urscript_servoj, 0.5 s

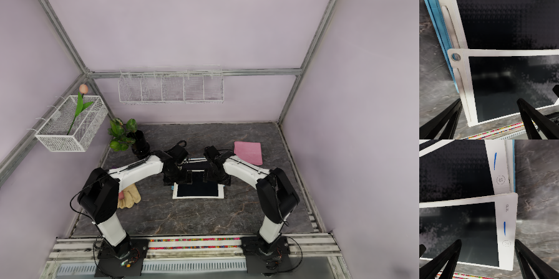R joints 36 100 69 -50 -2 42, 278 -98 61, 11 13 -98, -11 -98 -15, 87. L joints -37 102 72 -51 6 -36, 273 72 63, 4 -20 -98, -2 -98 20, 90. Camera -112 -61 874, 64 -1 -77, -2 -100 0
servoj([0.6223, 1.7370, 1.1990, -0.8687, -0.0349, 0.7398]) # right
rq_move(7) # right
servoj([-0.6529, 1.7828, 1.2601, -0.8850, 0.1006, -0.6239]) # left
rq_move(0) # left

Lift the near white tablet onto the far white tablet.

servoj([0.5180, 2.0035, 1.5002, -0.9853, -0.1781, 0.5165]) # right
rq_move(9) # right
servoj([-0.5658, 2.0093, 1.5140, -0.9530, 0.1607, -0.5630]) # left
